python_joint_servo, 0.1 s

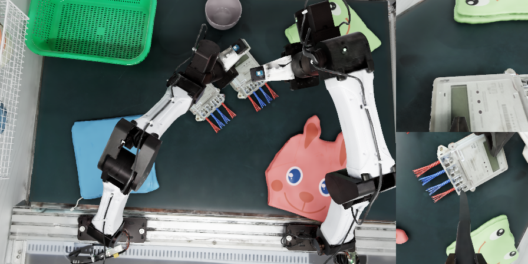R joints 18 127 138 -87 -2 -85, 441 -153 212, 22 10 -97, 95 23 23, 18. L joints -29 135 94 4 21 16, 510 -40 64, 48 -67 -57, -82 -58 -1, 0. Camera 175 59 940, 13 1 -99, 4 -100 0
right.servo_j([0.306, 2.210, 2.406, -1.522, -0.027, -1.482])
right.gripper.move(0.018)
left.servo_j([-0.500, 2.349, 1.634, 0.062, 0.363, 0.285])
left.gripper.move(0.000)

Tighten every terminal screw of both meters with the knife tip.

right.servo_j([0.306, 2.221, 2.429, -1.537, -0.028, -1.482])
right.gripper.move(0.000)
left.servo_j([-0.502, 2.354, 1.626, 0.044, 0.361, 0.285])
